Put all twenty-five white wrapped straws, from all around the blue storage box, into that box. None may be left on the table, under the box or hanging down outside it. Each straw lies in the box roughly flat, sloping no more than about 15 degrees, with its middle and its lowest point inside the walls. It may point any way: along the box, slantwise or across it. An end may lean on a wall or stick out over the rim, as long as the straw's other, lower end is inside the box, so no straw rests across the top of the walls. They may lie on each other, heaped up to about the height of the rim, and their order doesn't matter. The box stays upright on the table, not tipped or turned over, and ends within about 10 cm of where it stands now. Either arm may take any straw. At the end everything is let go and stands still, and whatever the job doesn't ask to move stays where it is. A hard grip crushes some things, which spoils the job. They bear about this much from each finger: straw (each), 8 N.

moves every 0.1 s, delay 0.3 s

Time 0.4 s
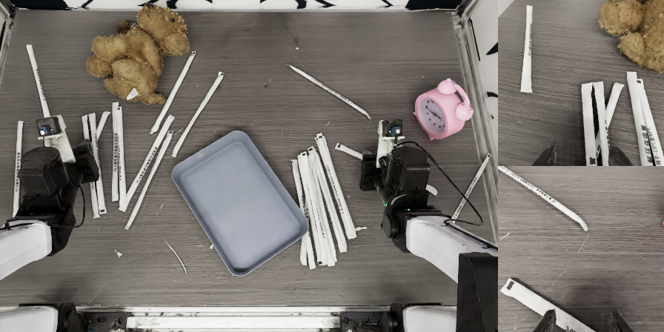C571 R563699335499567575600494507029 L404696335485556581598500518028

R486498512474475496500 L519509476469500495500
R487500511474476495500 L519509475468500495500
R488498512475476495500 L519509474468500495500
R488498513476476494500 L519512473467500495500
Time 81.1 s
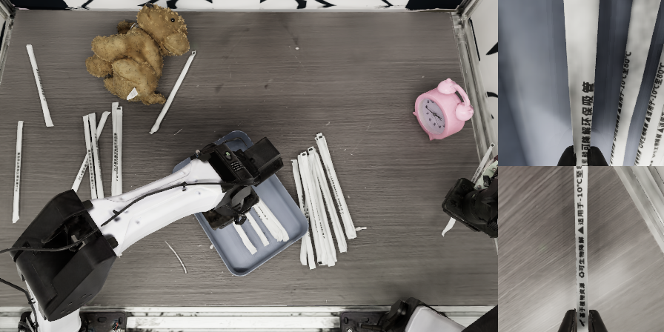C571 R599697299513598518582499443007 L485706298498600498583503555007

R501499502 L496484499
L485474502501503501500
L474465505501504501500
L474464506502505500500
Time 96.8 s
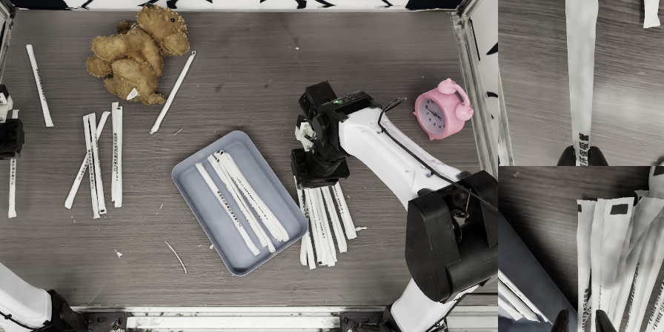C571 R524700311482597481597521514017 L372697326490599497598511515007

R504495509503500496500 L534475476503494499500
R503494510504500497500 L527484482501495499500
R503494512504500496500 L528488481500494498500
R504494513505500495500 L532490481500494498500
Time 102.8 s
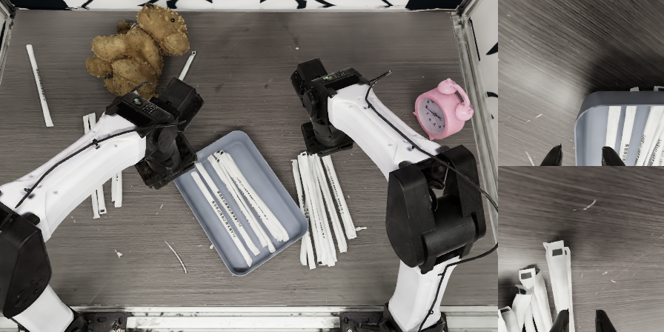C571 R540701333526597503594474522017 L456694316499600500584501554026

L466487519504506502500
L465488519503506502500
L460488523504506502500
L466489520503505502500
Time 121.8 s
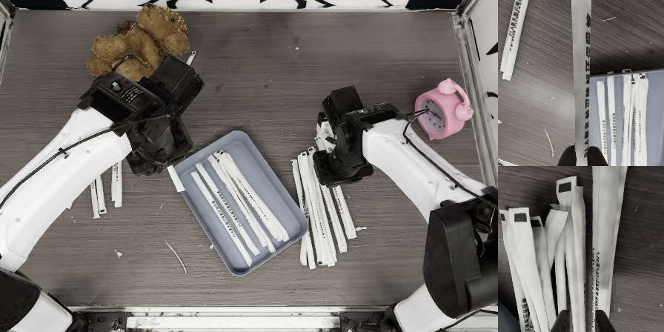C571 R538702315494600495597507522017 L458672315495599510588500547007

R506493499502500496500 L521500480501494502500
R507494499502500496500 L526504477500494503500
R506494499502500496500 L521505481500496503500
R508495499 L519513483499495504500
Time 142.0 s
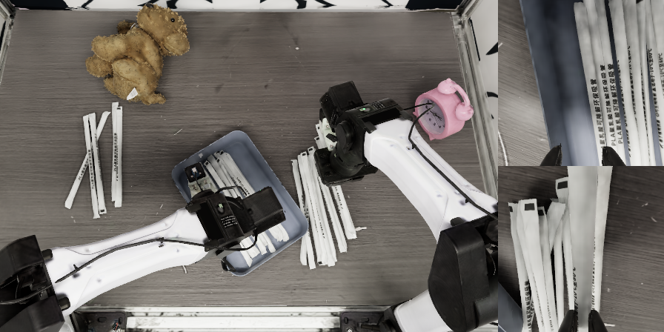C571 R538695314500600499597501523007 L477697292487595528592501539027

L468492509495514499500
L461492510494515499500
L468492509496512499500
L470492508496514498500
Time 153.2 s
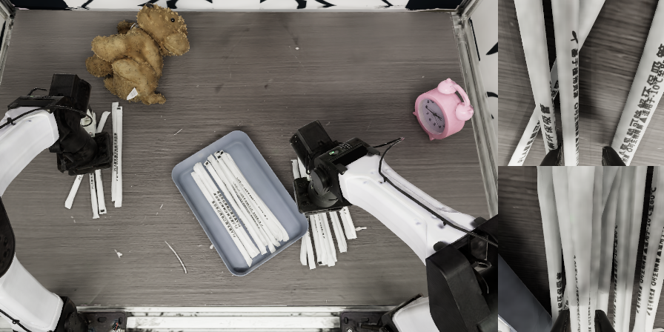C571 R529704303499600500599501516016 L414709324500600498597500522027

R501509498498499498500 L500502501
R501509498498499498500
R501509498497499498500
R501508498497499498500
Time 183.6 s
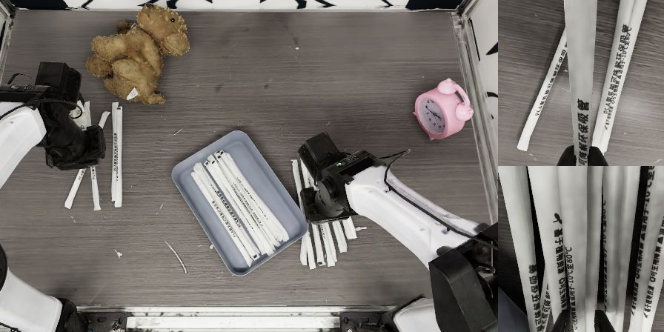C571 R533707299500600499599500517016 L415696322500600499598500520007

R501504498
R501504498
R501504498
R501504498
R501502499
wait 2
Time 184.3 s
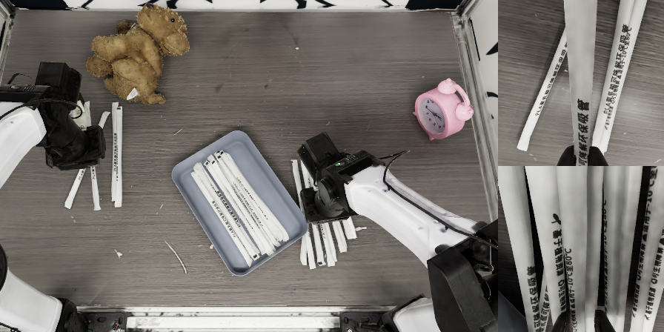C571 R533708299500600498599500517016 L415696322500600499598500520007

hold
L500497491500498500500
R500499500 L500494483
L509490471500495500500
L518485464501494500500
L519484469501494500500
L523487471500492500500
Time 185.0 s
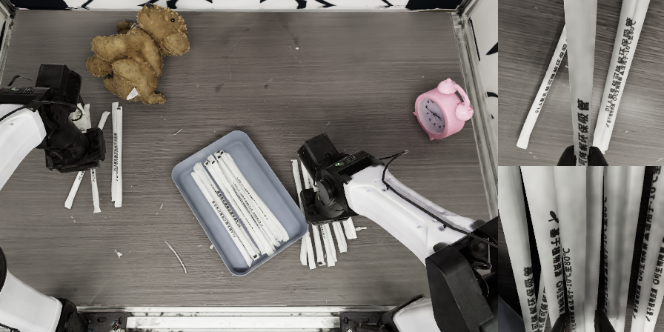C571 R533709298500600498599500517016 L415696319500600498598500521007

L526491471499490500500
L532493467498490500500
L523493473499491500500
R499499500500500500493 L523494476499490500500
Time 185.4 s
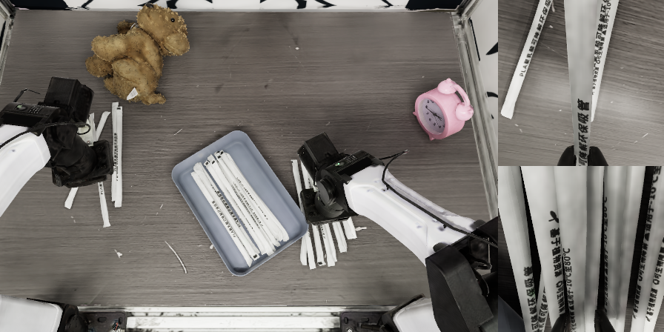C571 R533709298500600498599500517016 L422692312500600500597500524007

R498499500500500500493 L526495477499489501500
R497499500 L533496474499489501500
R497499500 L525496478499491501500
R498499500 L523497480499489501500
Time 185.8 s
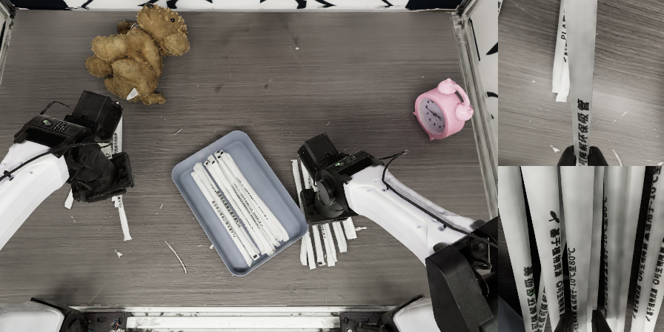C571 R533709298500600498599500517010 L432690305501600500596500529007

R498499500 L525497481499488501500
R498499500 L532498480499488501500
R498499500 L526498484500490501500
R498499500 L526499489500489501500
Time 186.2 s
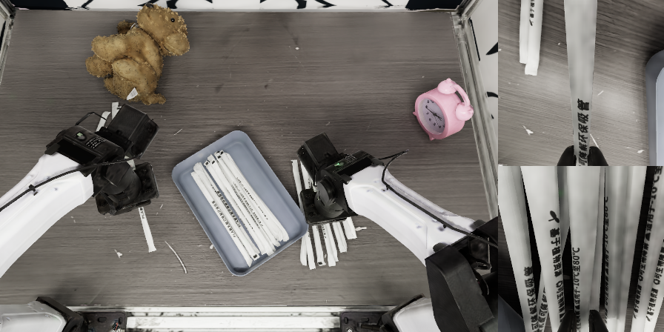C571 R533709298500600498598500517008 L443690300500600499594500533007

R498499500 L529502491500488501500
R499499501 L537503491500488501500
L529503492500490501500
R501493502 L529505496500489500500
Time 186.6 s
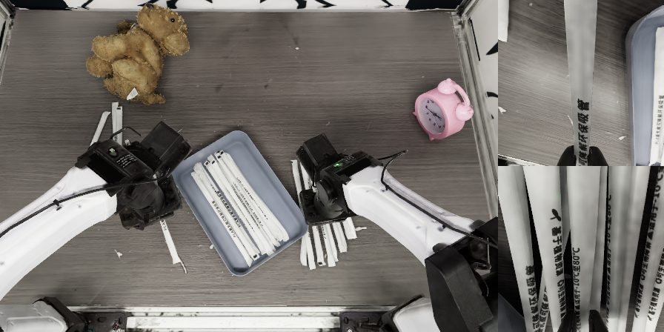C571 R533708298501600498598500518008 L454689294500600499592500539007

R502487501 L531507499500489500500
R503481501 L538510499501489500500
R503484500 L531508498501492500500
R507475500 L528512501501491499500
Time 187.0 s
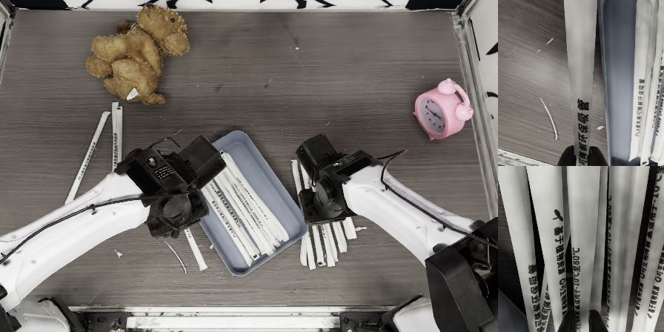C571 R532707298501600497598500517008 L466691292499600498589502546007

R511467501 L528516506501491500500
R513462502 L530519508500491500500
R510472501 L527524510500494500500
R507485497 L521525513501496499500
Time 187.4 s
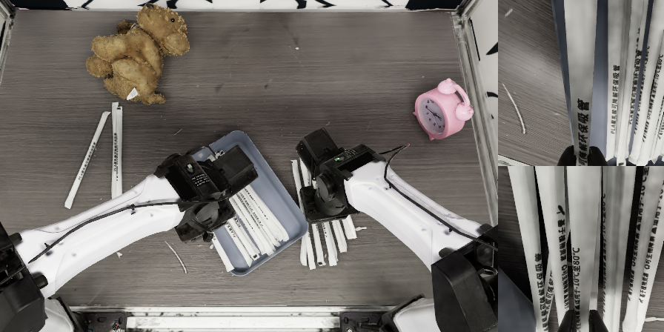C571 R533703298501600496599499517008 L475695291499600499587502550007

R505495495 L513519513501497499500
R504496497 L509513511
R503496499 L505506508501498499520
R503496500 L502503506501498499520
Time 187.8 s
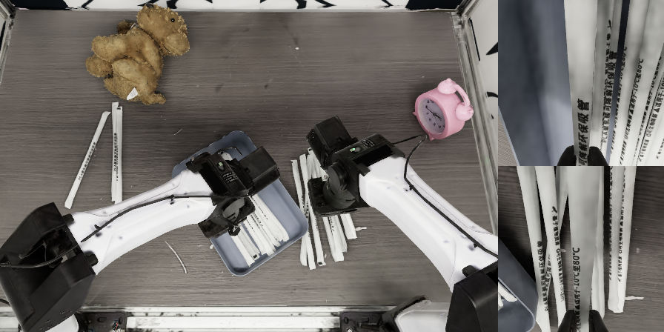C571 R535696299501600497599500516008 L484704294498600498584502554007

R502496500 L497494504500501500512
R501497500 L492486505500503500500
L480479508499507501500
L467474512499510501500
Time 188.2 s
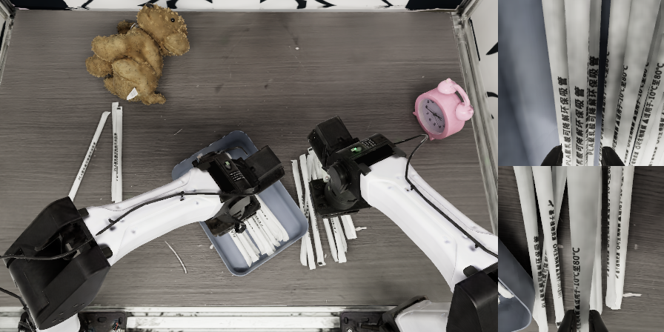C571 R536696299501600497599500517008 L486705295500600499584501554026

L467474511500509500500
L463476511500512500500
L459483508499514501500
L452488509498516502500
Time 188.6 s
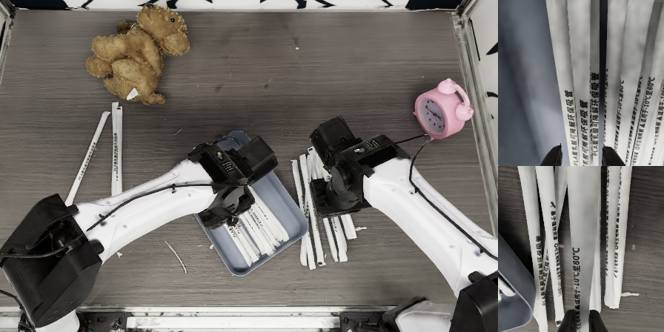C571 R536695299500600498598500518008 L482701299500600499587501550027

L462491506498512502500
L463491506499513501500
L462493506499514501500
L455493508499516501500
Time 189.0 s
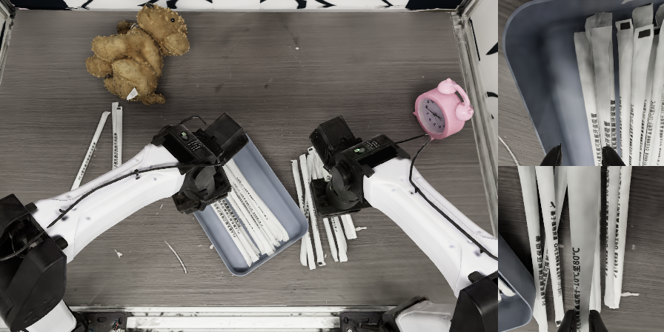C571 R536695299500600498598500518008 L469697305500600499591500541027

L464493507500512501500
L464494507500513500500
L462495507500515501500
L456496509500516501500
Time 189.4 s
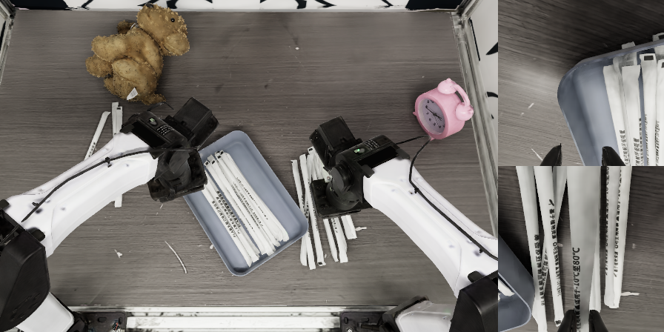C571 R536695299501600498598500518008 L459696310500600499595500531027

L465495508500512500500
L466496507500514500500
L464497508500515500500
L458498510500516500500
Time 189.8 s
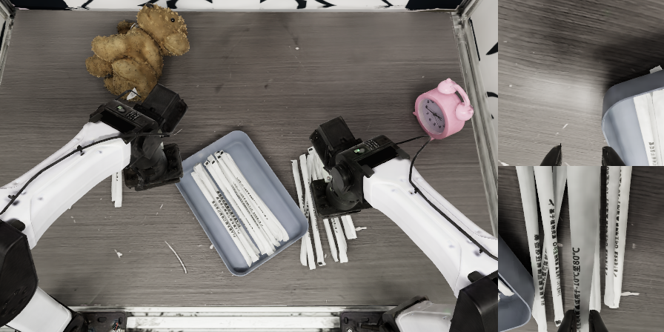C571 R536695299501600498598500518008 L450696313500600499598500522027

L466497506500512500500
L467499506500514500500
L466500507500515500500
L459502511500517500500
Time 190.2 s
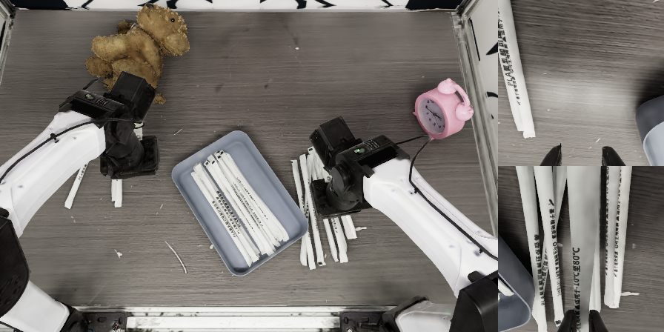C571 R536695299501600498598500518008 L439696318500600498599500512027

L467502508500512500500
L469504510500514500500
L468505513500515500500
L465506517501516500500
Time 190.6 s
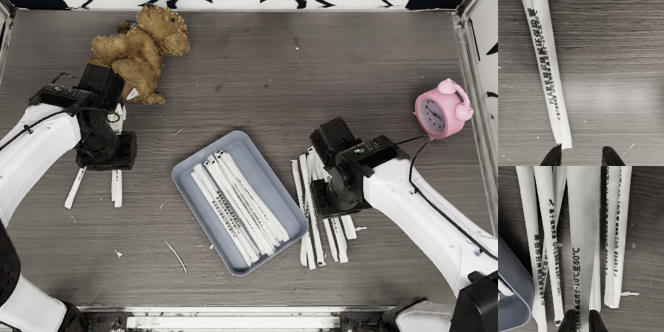C571 R536695299500600498598500518008 L426696321500600498600500500027

L469505515501512500500
L475506512501511500500
L480506510501510500500
L480507510501509500500
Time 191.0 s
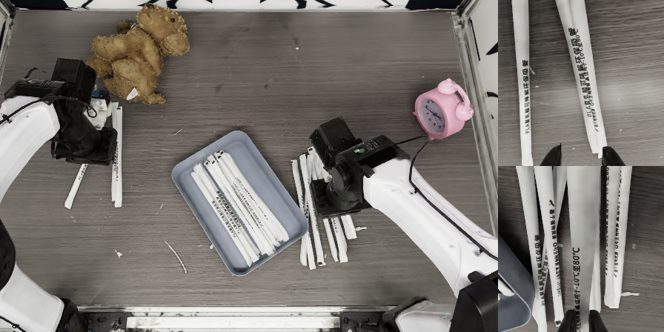C571 R536695299500600498598500518008 L416698325500600498599499489027

L481506509501507500500
L483505508502506500500
L487504507502505501500
L488503507502504501500
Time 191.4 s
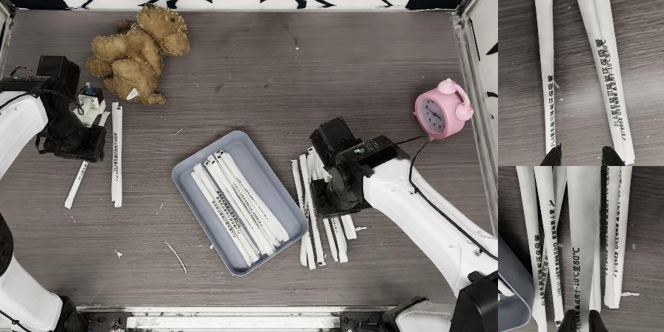C571 R536695299500600498598500518008 L411700327500600497598499481027

L488504506501504501500
L487504506501503500500
L487503506501503500500
L490502505
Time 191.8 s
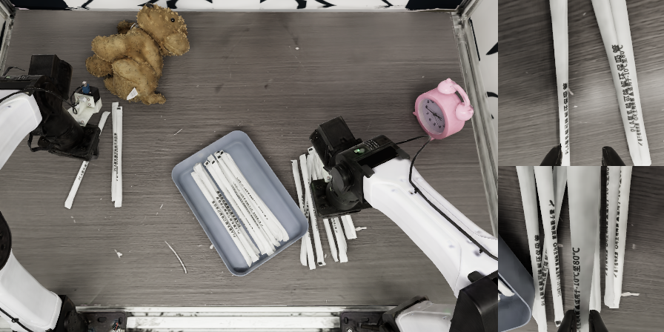C571 R536695299500600498598500518008 L409701329500600498597499477027

L493501504
L495501503
L496500502
L496500502
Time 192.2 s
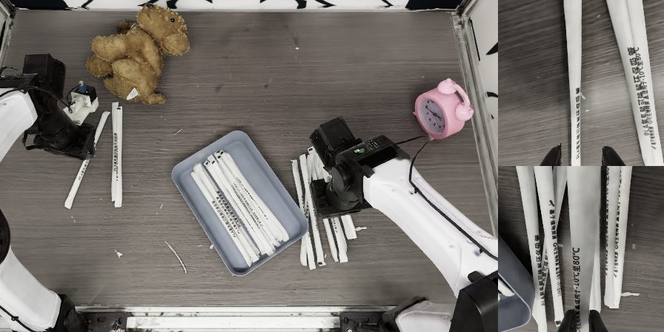C571 R536695299500600498598500518008 L407702330500600498597499475027

L496500502
L497500501
hold
hold
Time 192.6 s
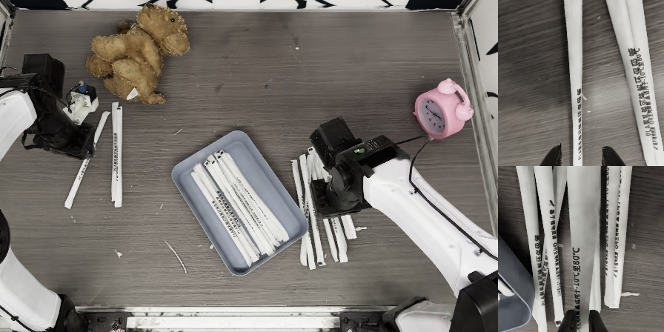C571 R536695299500600498598500518008 L406702330500600499597499475027

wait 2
R494493501500498500500 L499511500
R489485503500495500500 L498521500500499500500
R477477506500491500500 L498524499
R467472508501489500500 L499524496
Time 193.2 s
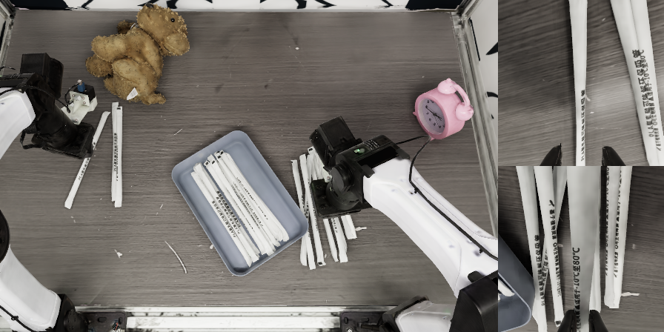C571 R536695299500600498598500518008 L406702331500600500597500475027

R470479505499489500500 L500516497
R469487502497489498500 L500511498
R468490502496489497500 L500509497
R460490505497487498500 L500509495
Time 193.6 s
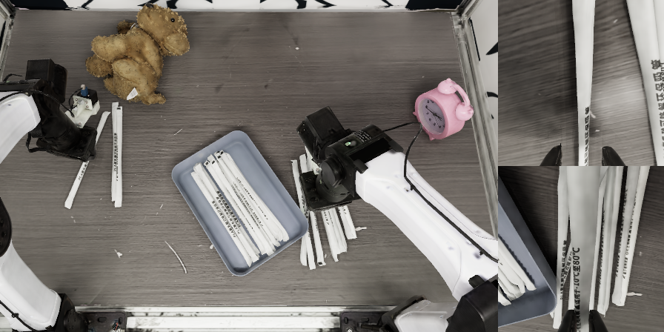C571 R527687302498600502596501527008 L405708331500600499597500475027

R469492504498490498500 L500509494
R471502504498490498500 L500508493
R470512503497489498500 L501508493
R463519505498487498500 L501508493
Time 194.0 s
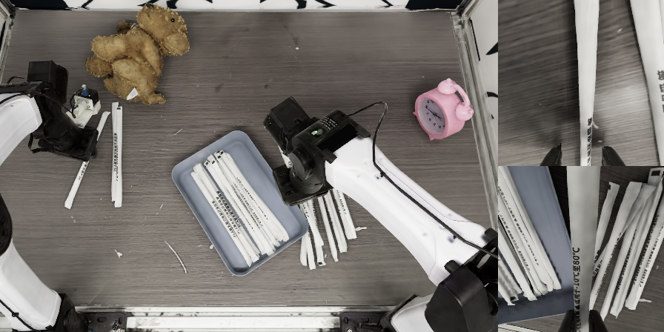C571 R516684305498600501593501537008 L405709332500600501597500475027

R471515505499490498500 L501507493
R476521507500490500500 L501506493
R480528508501490501500 L501506493
R480535508501489501500 L501506493
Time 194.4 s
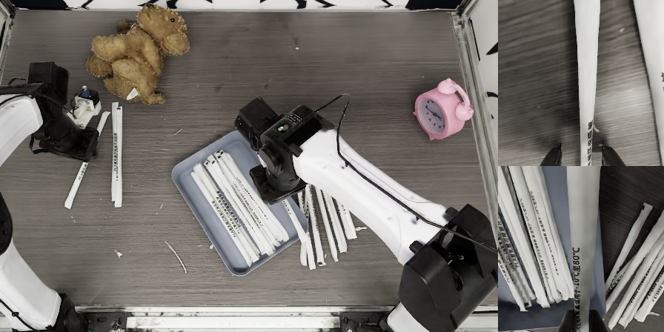C571 R507688305501600497589500546008 L405710332500600501597500475027

R483542504500491500500 L501504494
R488544502500494500500 L500503495
R491535502500496500500 L500503495
R492525503 L500503495
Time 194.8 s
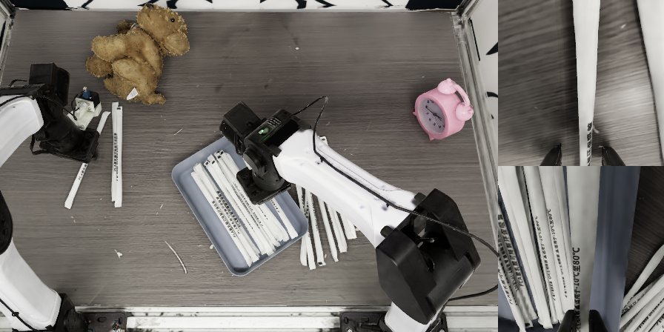C571 R503696307501600498585501553008 L405710331500600501597500475027

R492515503501498501520 L500503495498499500481
R494512501501498500520 L501502495498499500481
R497502499500501499511 L500502495498499500491
R499494498499503499500 L501502495
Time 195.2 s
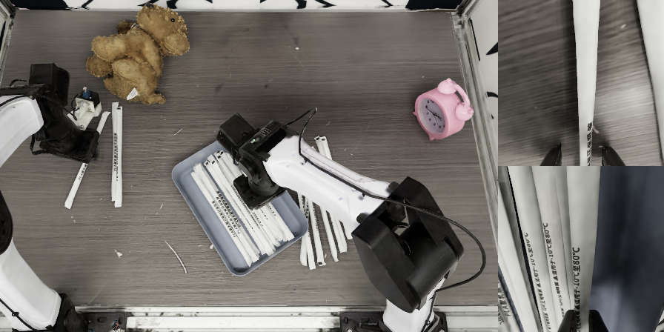C571 R502704308500600499584501554017 L405710331500600501597500475017

R505480499499508499500 L501502496
R510468500499512499500 L501502495
R520462503500516500490 L501498495
R530461506501518500490 L502494495
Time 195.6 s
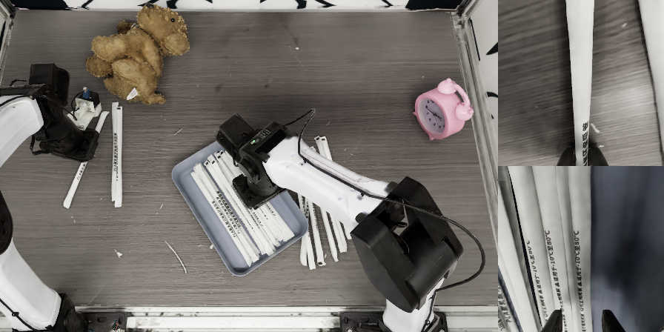C571 R502704307500600498585501553027 L405710331500600501597500475007

R532469505500516500494 L502492495
R536484503499515499500 L505484495
R536496501499514499500 L508479494
R535503500498513499500 L509474497
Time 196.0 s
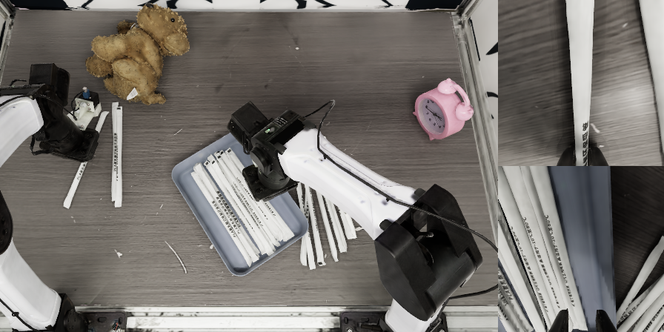C571 R508695309500600499591501541018 L405710331500600501597500475007

R523501501499509500500 L506474502
R513503503501507501500 L508470506504501500500
R508506503502505501500 L508469508505501500500
R508509502502505501500 L509469509506501500500
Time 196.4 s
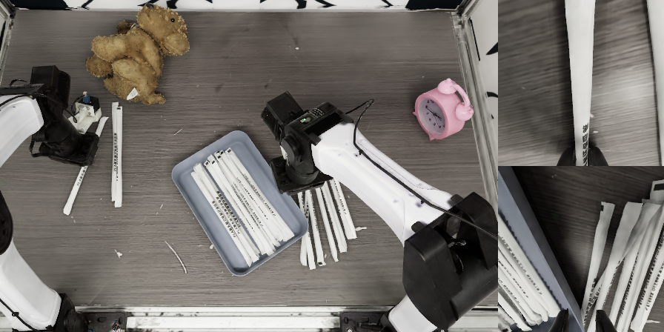C571 R520694310501600497596500526018 L406710327500600494597498477007

R507507504502505501500 L509470508506500501500
R505505505503505501500 L508472508506500501500
R503503505503504501500 L507473508505500500500
R503503504502503501500 L506474508506500500500
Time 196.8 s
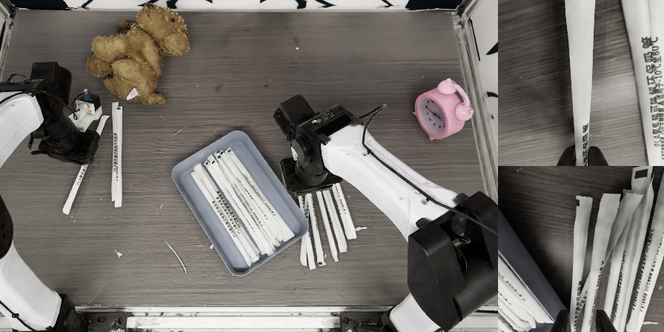C571 R524697310502600496598499521018 L407706327500600494597498476007

R504503504502503501500 L506474508506501500500
R505503504502504501500 L506474508506501500500
R503502503502503501500 L506476508506501500500
R500499503 L505478509506501500500
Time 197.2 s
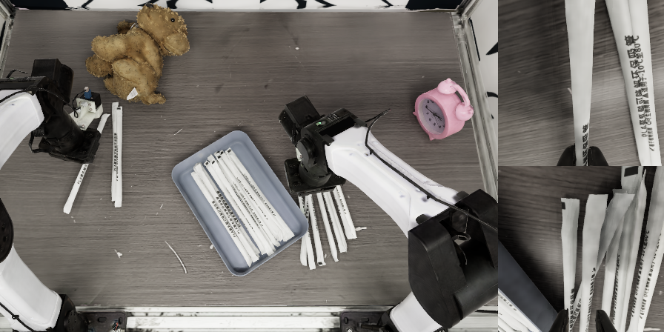C571 R526700310501600496598499518018 L408704327500600494597498477007

R498497503 L504479509506500500500
R498497502 L504479509506501500500
R499497502 L504480510506501500500
R499497501 L504480510506501500500
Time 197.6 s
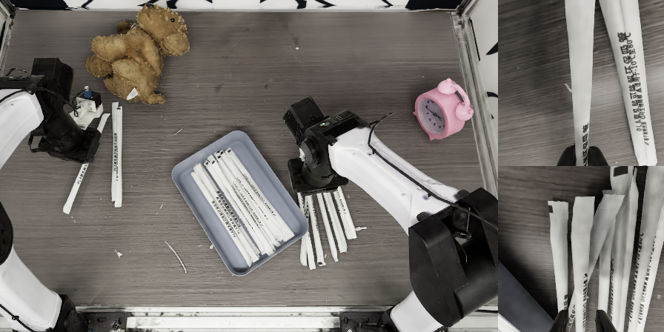C571 R527701311501600497599500516018 L409703326500600493597498477007

R499497501 L503483509506501500500
R499498501 L502489505504500500500
L500497501
L500501500
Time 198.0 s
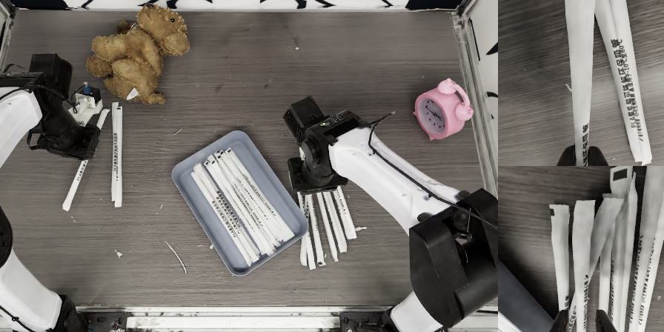C571 R527701311500600498599500515018 L409700328500600497597499476007

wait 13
R501503499
R501506498
R501511497
R501514496
R501515497
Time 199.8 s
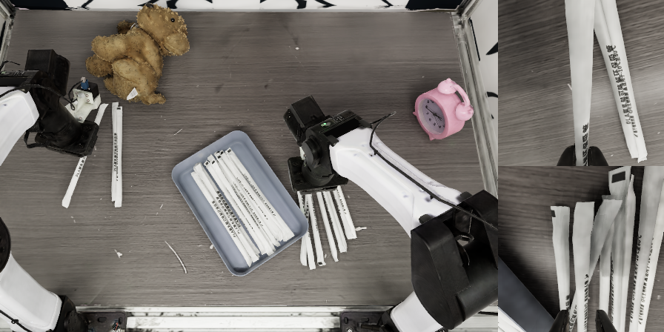C571 R526701312500600499599500515018 L410697329500600499597500476007

R501512498
R501512498
R502513498
R502513497
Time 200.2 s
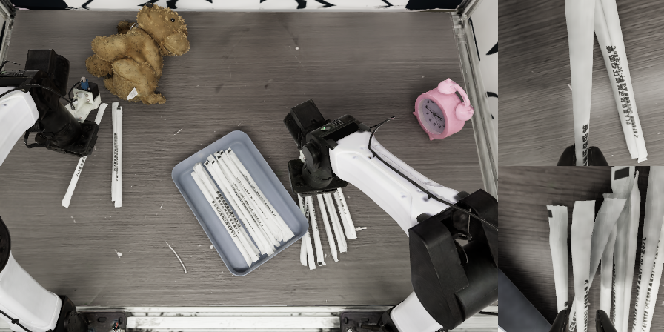C571 R527703311500600499599500515018 L410697329500600499597500476007

R502514496
R502514497497500498500
R501514498497500498500
R502513498497501498500
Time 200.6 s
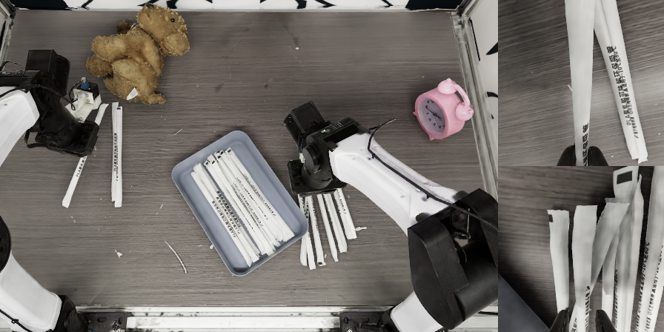C571 R526704311499600500599501515018 L410698329500600499597500476007

R502512497497501499500
R502510497
R502509496497500499500
R502510495497500498500
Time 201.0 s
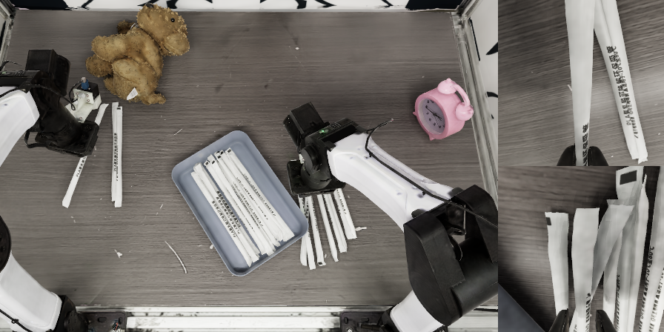C571 R526705312499600500599501515018 L410698329500600499597500476007

R502510495497500498500
R502509495497500498500
R502505497
R501502499
